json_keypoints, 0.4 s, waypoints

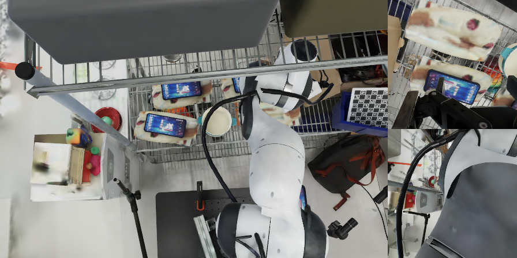R 672 -112 235, -3 0 -100, -51 86 1, 88. Camera 339 165 1311, 19 0 -98, -1 -100 0
{"arm": {"points": [675.7, -111.7, 355.2, 699.4, -158.6, 234.5, 644.5, -65.4, 236.0]}}

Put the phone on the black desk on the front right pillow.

{"arm": {"points": [552.0, -122.2, 386.3, 532.1, -173.5, 266.7, 558.0, -68.5, 266.3]}}
